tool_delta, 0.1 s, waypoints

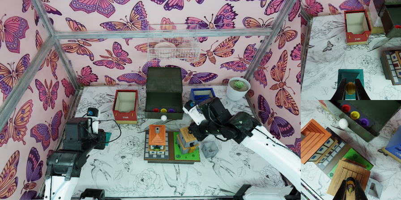R 168 652 381, -36 82 44, 78 0 63, 14. L -214 632 354, 9 66 74, 99 1 -12, 13. Camera 906, -1 77 64, 100 1 0

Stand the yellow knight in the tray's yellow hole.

R509500488499499500486 L500500500500499499493
